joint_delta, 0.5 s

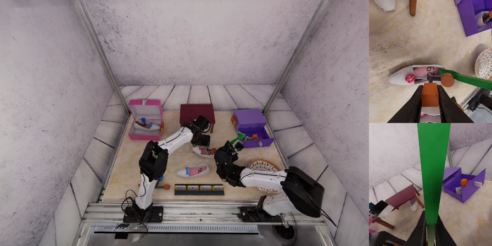R joints 52 81 32 29 72 43, 314 -165 192, 93 -37 -10, -37 -83 -41, 13. L joints -40 119 101 -48 15 -22, 357 -44 116, 15 -45 -88, -39 -85 36, 24. Camera -139 71 902, 65 2 -76, 0 -100 -2

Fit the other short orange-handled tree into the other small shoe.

R499500500498498501487 L506522497500484510476
